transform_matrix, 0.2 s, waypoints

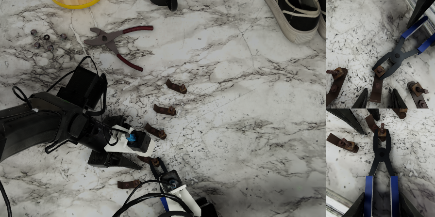R 96 -9 24, 51 26 -82, 45 -89 0, 48. L 204 74 15, -22 -71 -67, -96 28 1, 35. Camera -1 9 858, 35 2 -94, 1 -100 -1
right matrix: 0.737 0.447 0.508 0.096 0.366 -0.895 0.256 -0.009 0.569 -0.003 -0.822 0.024; gripper: 0.048
left matrix: -0.179 -0.960 -0.216 0.204 -0.646 0.280 -0.710 0.074 0.742 0.012 -0.670 0.015; gripper: 0.035

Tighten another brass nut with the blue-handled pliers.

right matrix: 0.727 0.451 0.518 0.098 0.376 -0.892 0.249 -0.011 0.574 0.014 -0.818 0.025; gripper: 0.044
left matrix: -0.193 -0.958 -0.211 0.206 -0.647 0.286 -0.707 0.074 0.737 0.000 -0.676 0.016; gripper: 0.036
